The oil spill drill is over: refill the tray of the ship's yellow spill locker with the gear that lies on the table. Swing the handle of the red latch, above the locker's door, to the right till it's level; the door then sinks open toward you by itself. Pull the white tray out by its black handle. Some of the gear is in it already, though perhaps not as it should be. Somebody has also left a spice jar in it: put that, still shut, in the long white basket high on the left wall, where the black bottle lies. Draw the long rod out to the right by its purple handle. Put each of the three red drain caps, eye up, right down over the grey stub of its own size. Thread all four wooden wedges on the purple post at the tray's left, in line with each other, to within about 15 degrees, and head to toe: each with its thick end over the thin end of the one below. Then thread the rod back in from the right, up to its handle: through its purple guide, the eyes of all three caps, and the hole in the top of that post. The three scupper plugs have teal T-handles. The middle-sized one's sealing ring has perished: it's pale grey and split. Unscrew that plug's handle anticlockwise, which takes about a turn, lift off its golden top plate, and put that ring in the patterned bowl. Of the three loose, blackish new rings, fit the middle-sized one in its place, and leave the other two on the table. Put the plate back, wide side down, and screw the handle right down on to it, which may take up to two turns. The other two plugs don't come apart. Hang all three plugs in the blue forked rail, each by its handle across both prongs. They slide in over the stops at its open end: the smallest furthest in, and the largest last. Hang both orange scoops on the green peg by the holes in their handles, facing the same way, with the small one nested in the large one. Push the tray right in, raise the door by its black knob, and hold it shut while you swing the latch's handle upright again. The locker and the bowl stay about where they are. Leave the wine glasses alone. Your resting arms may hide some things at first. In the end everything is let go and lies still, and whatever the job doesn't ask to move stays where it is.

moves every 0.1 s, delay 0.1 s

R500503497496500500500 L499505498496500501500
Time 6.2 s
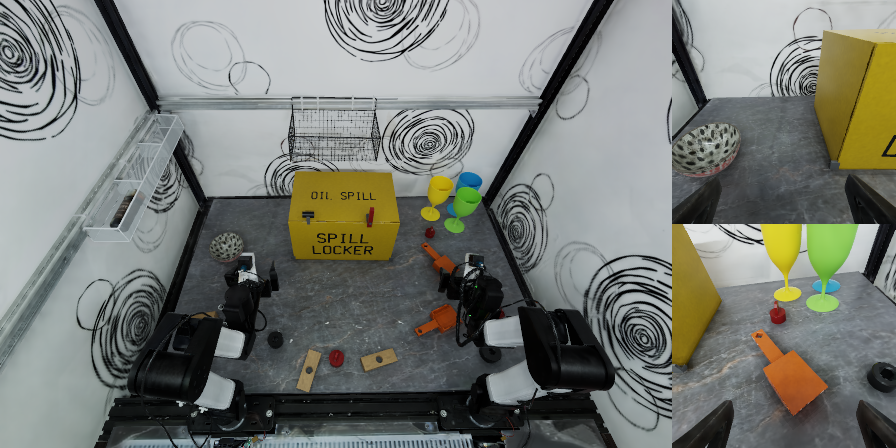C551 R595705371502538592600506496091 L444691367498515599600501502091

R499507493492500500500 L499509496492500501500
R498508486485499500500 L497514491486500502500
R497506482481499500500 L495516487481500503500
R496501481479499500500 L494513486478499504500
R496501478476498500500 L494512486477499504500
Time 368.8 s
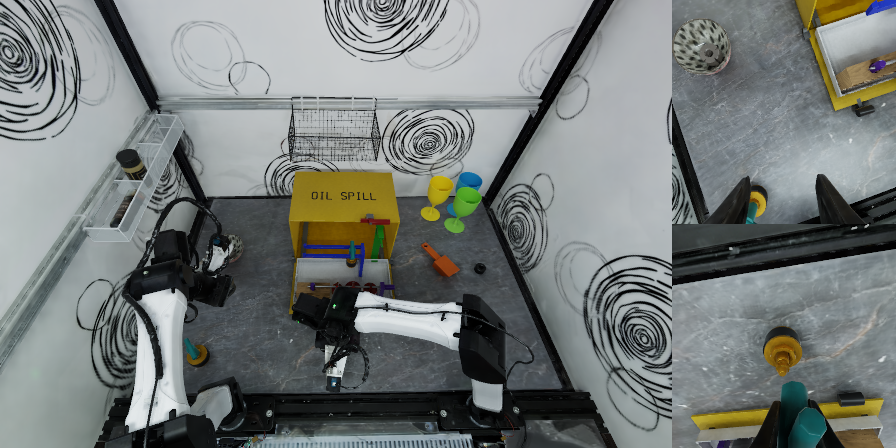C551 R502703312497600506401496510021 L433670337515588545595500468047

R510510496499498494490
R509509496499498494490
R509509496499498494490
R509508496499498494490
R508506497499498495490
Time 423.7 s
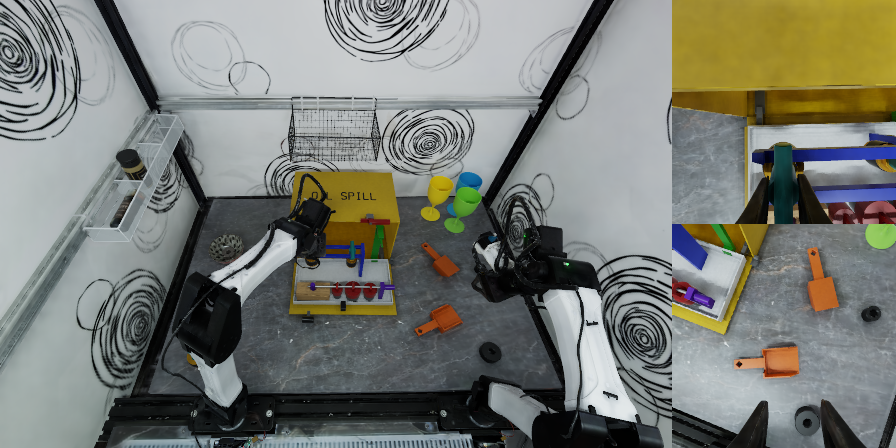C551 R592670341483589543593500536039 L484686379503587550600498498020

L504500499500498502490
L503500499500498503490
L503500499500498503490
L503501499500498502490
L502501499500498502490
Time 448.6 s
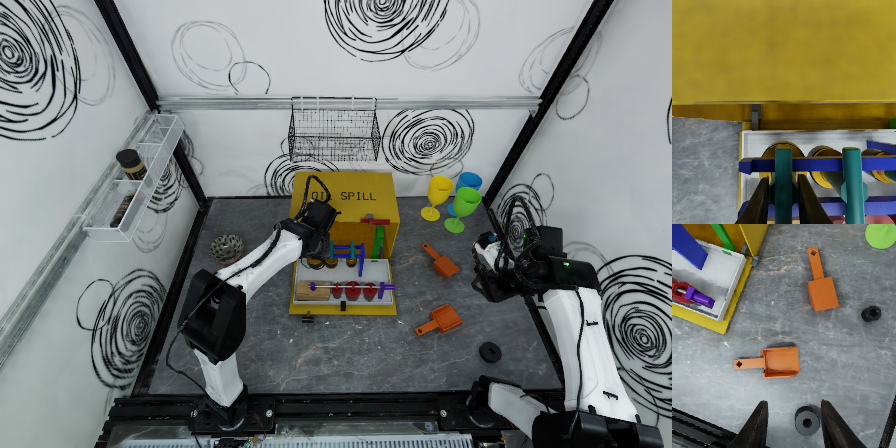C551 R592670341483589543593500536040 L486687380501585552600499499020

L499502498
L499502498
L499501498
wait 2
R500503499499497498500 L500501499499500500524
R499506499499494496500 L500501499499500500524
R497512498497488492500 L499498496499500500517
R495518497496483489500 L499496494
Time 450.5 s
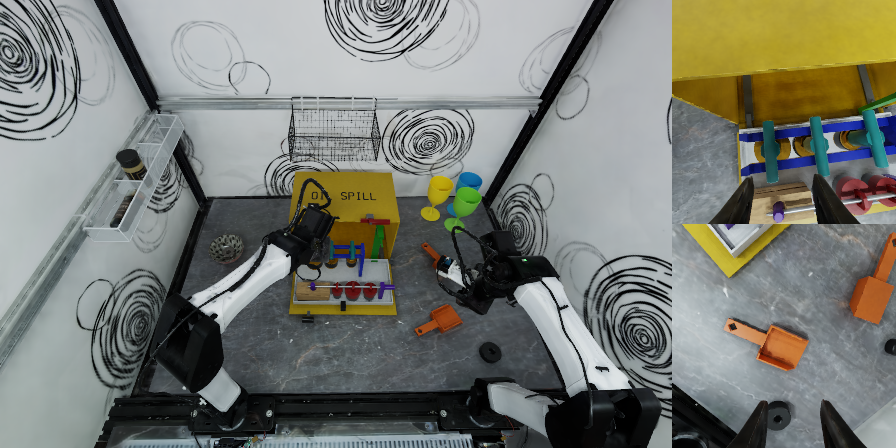C551 R584685338492596525560485579040 L488677372512577562599496486043

R493525498495476487500 L528481486522525490500
R493525497495476486500 L528482487523525490500
R493524497495476486500 L529483486523525490500
R494524497495476486500 L528485486522524491500
R495524497495476487500 L526485486521523491500
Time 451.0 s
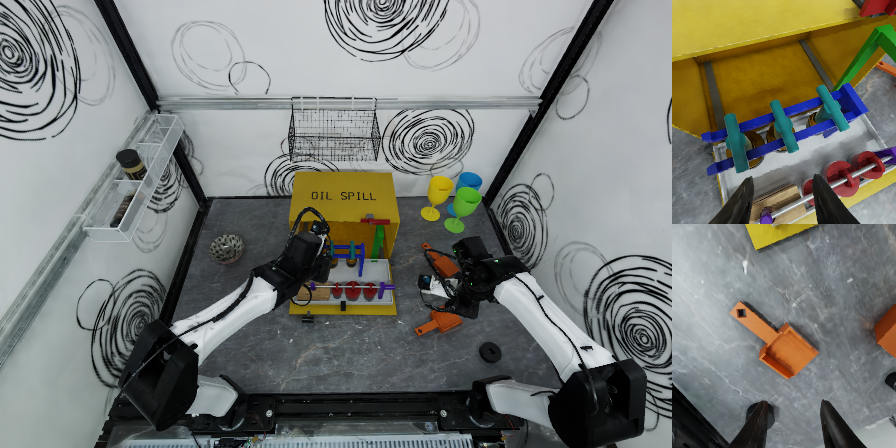C551 R579694337500598518531483594040 L493680365534563570592494461043

R495524497495475487500 L524486488519521492500
R495524496495475487500 L522486488517519492500
R494523495494475486500 L520487489516517493500
R494523495494475486505 L518488489515516493500
R495522495494477487505 L517490489513515494500
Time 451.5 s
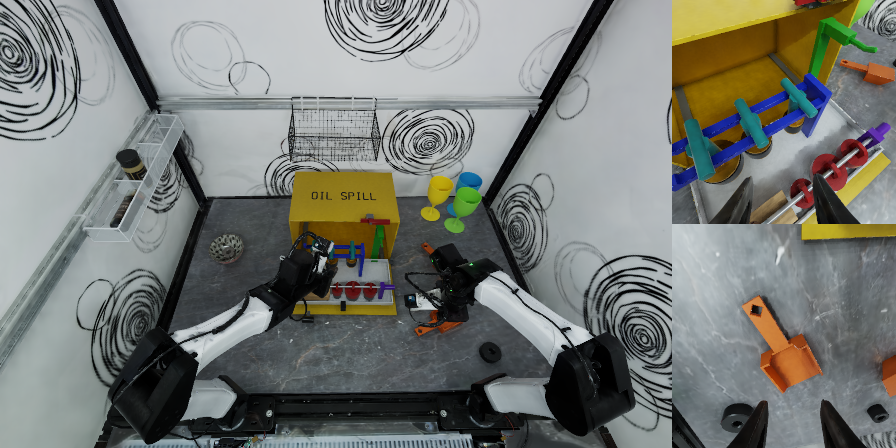C551 R575702336509599514499486599041 L498684360549551570583497444043

R497521494494479488500 L515491490512514494500
R499519494495481489500 L512493491509511495500
R499517494495483490500 L510495492507509497500
R501513494496487492500 L508495494505507498500
R501511495496489492500 L507493496504506498500
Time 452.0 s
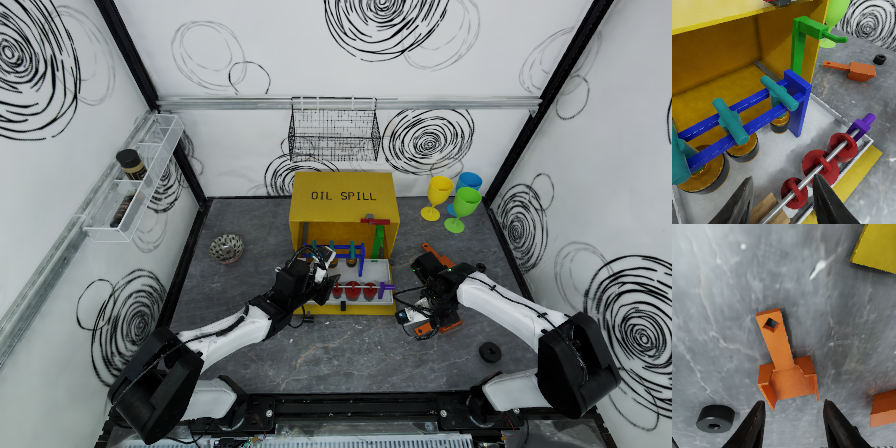C551 R572709335516598513475492596044 L500686357557545569578499437043

R502511494496490493500 L507494496503505498500
R502511493495491493500 L507494496503505498500
R503511493495491493500 L506495496502505498500
R503511492495491493500 L506496496502505498500
R503510492495492493500 L506496495502505499500
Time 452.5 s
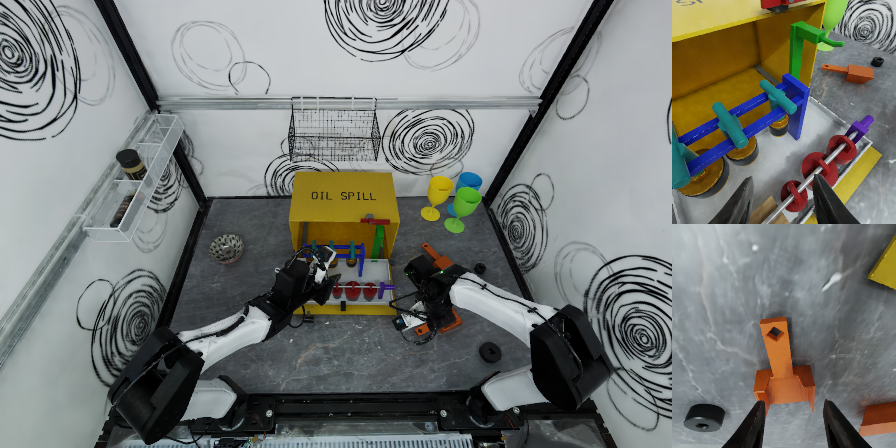C551 R570711335519597513465494594044 L500686357558544569577499436043

R503509491495493494500 L505496496502504499500
R504507492496495495500 L503497498501503499500
R505506493496497495500 L502497498
R506505493496497495500 L501498499
R506505493496498496500
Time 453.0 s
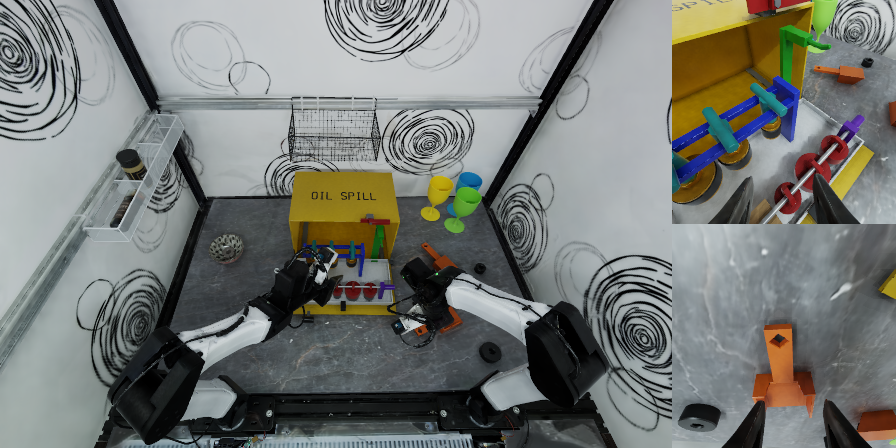C551 R570712334521597512461496592044 L502685356561542567574499433043

R506504493497498496500
R505504493497498496500
R505504493497498496500
R504503495497498497500
R504502496498499498500
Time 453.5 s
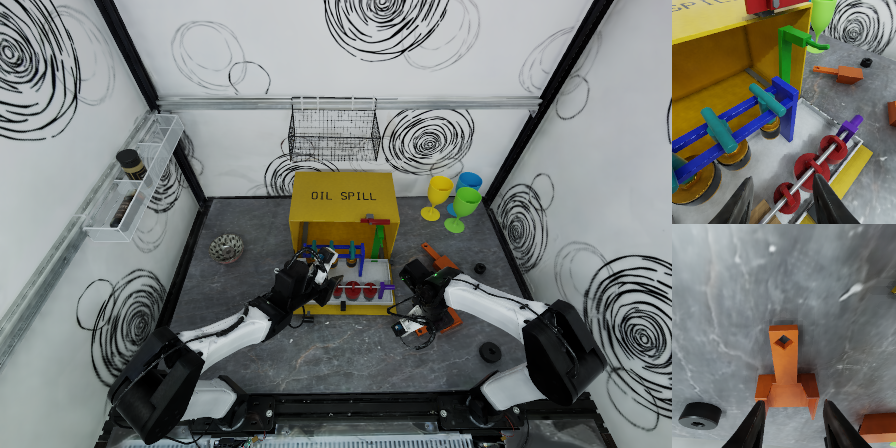C551 R570713334523597512459498591044 L502685356561542567574499433043

R503500497
R502500498
hold
hold
hold
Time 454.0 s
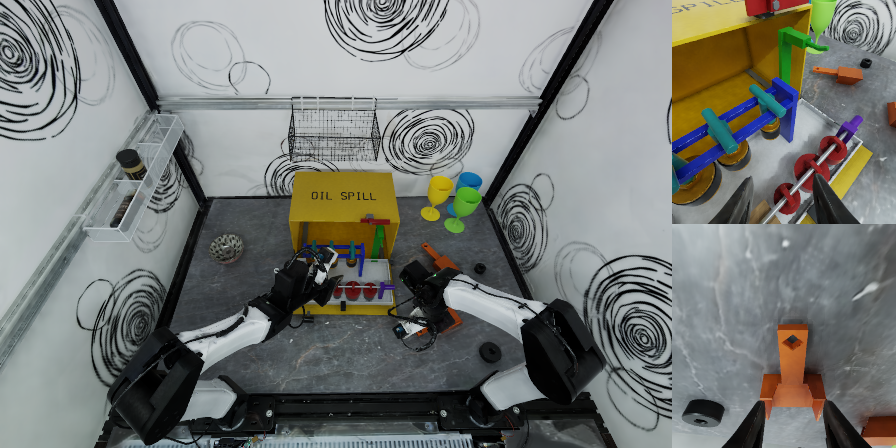C551 R571714333524597510459501591044 L502685356561542567574499433043

R500503502
R501507504501500501500
R502514507502500501500
R502519510503500501500
R501518512504500502500
R500515512504500502500
R499512511504500502500
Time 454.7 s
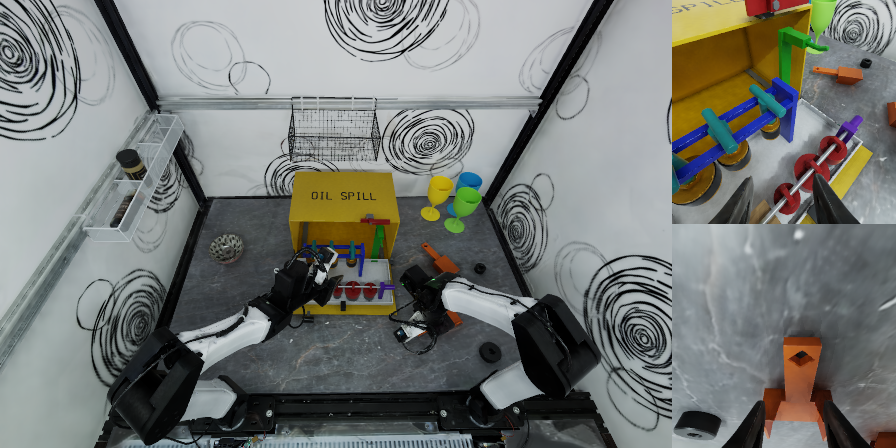C551 R573719332525596510458502591044 L502685356561542567574499433043

R500510509503500502500
R501510508
R500507507
R500507505502501501500
R501506503501501500500
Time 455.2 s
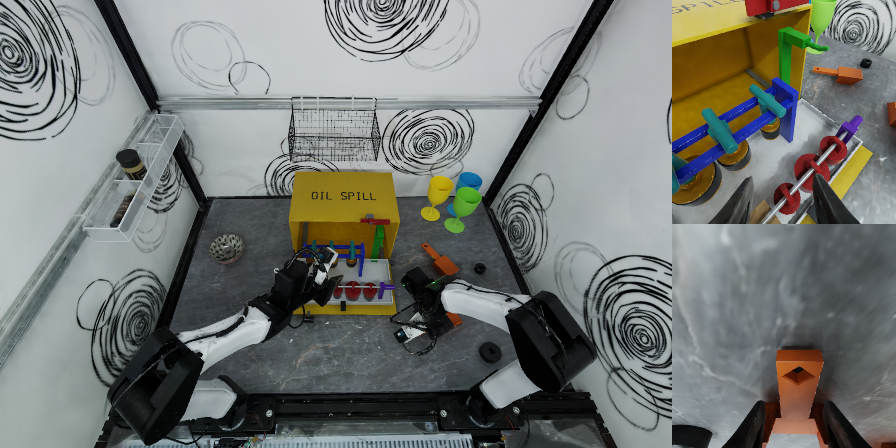C551 R573723333524596511457501590044 L502685356561542567574499433043

R502506502
R501504503
R501502504
R500501505
R500501504
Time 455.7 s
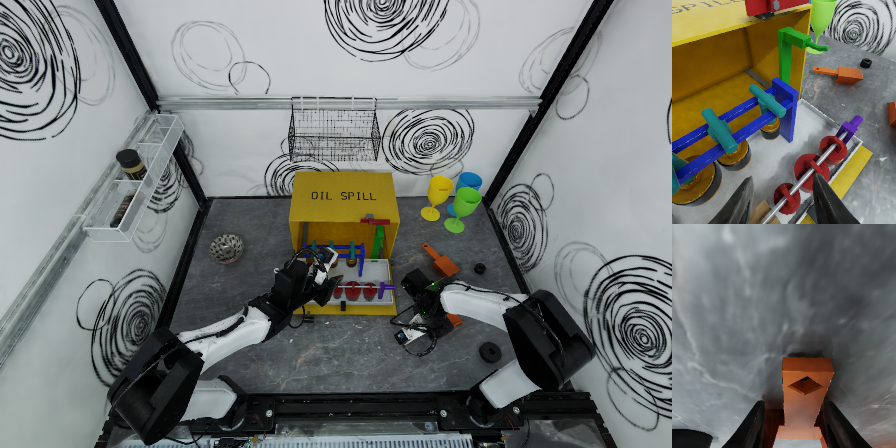C551 R574724333525596510457502590044 L502685356561542567574499433043

R500501504
R500501504
R500501504
R499501503
hold
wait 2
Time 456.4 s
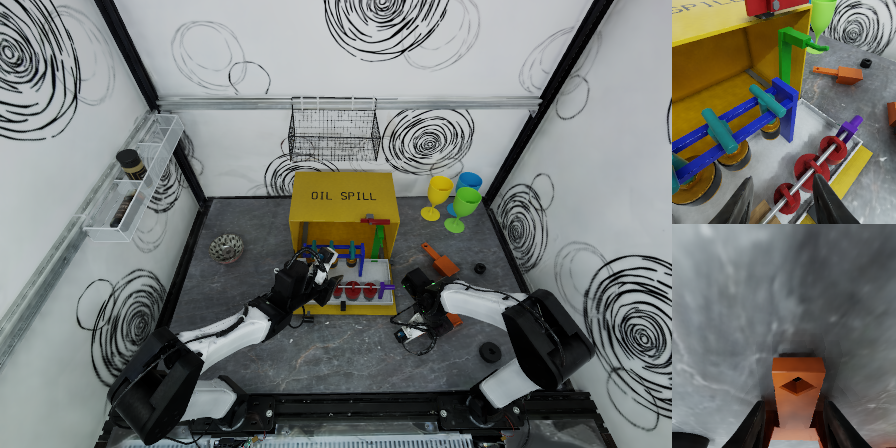C551 R574724334524596511458500591044 L502685356561542567574499433043

hold
R500500500499500500466
R500500500499500500466
R500499500500500500483
R500499500500500500489
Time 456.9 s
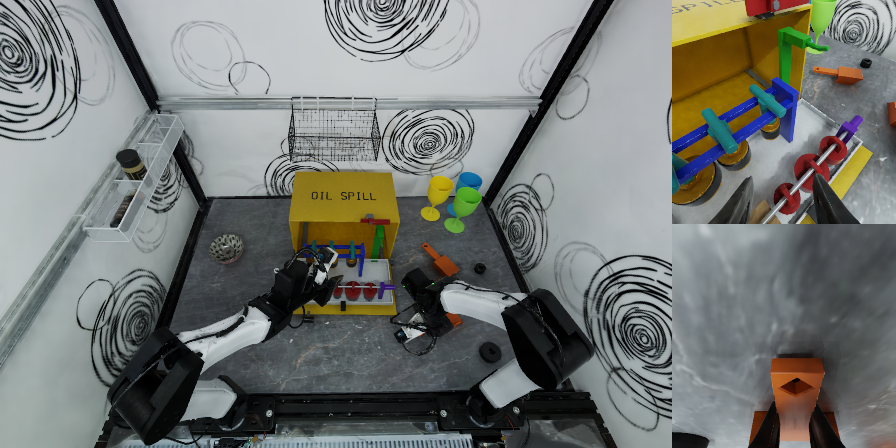C551 R574725334524596511458500591021 L502685356561542567574499433043

R500499500500500500489
R500499500500500500489
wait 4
R501493498499501499490
R502487497498501499490 L500500500501499501500
R498476503504506500490 L501500500
R493467511511511503490 L500500500
R489466515517514504490
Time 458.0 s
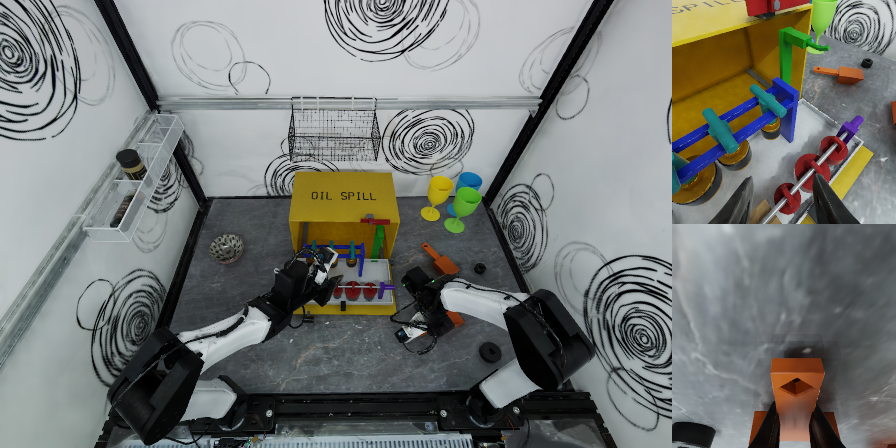C551 R574722333525596510460502591021 L502685356561542567574500433043

R487468517520516505490
R485472515521517505490
R485472516522519507490
R484470519523519508490
R483467521525519510490
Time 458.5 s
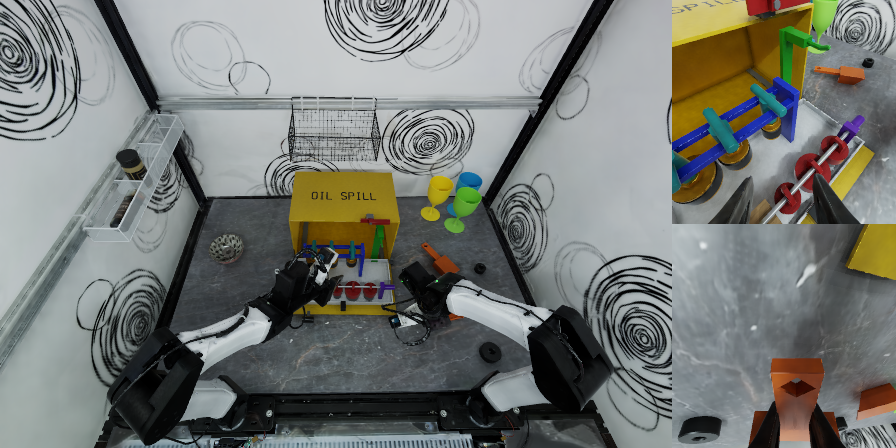C551 R570712338523594525476480595021 L502685356560542568575500433043

R481466522525519512490
R481465523526519513490
R480464524526519515490
R479463525526519516490
R479462525526519518490
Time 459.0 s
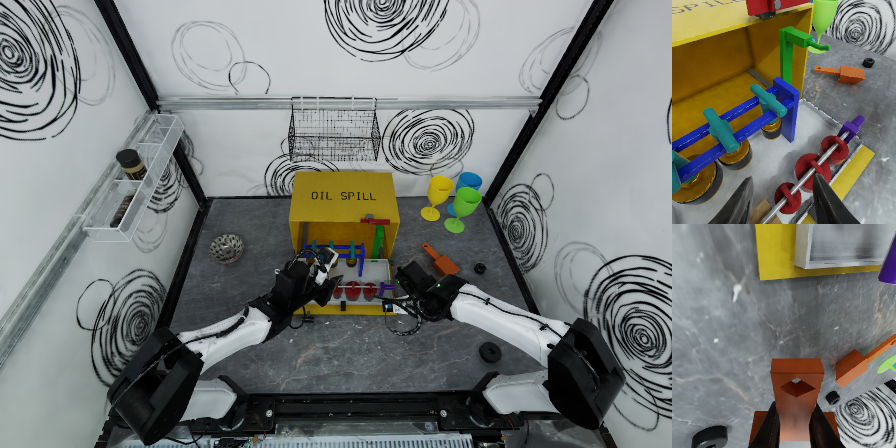C551 R565703342521588542497458591021 L502685356560542568575500434043

R478461525526519519490
R478460525526518521490
R477459525526518522490
R477458525526518523490
R477457525525517524490
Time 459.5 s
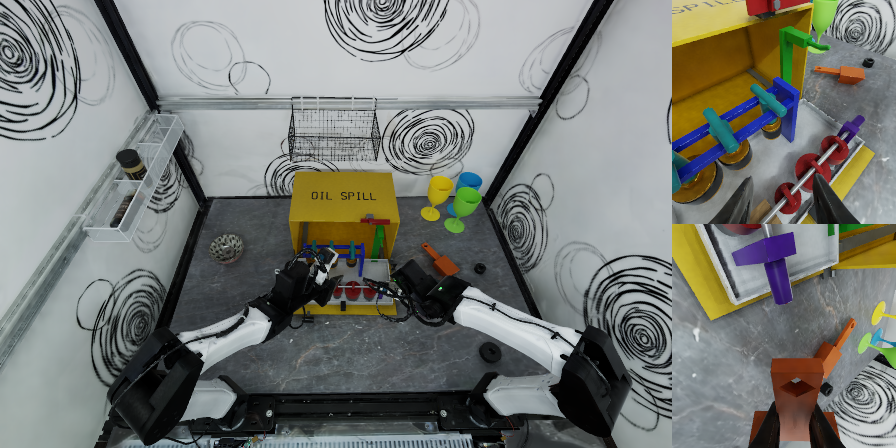C551 R559694347517580557522440577021 L502685356560542568575500433043

R477457524525517525490
R477456524525517526490
R476456524525516527490
R476456524525516529490
R477456523525516530490
